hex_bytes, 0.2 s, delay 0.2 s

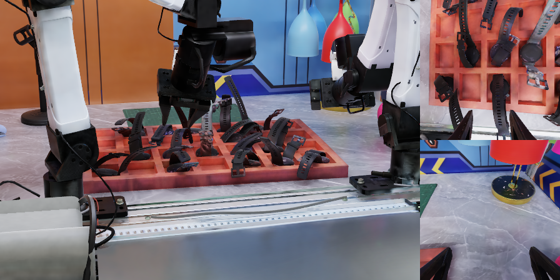R 289 389 1545, -5 40 92, 100 -4 7, 96. L -60 348 1220, -22 88 42, 97 16 17, 45. Camera 471, 0 30 95, 100 0 0

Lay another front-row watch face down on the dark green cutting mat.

8008008008008008000007F380583F80C7FE811870
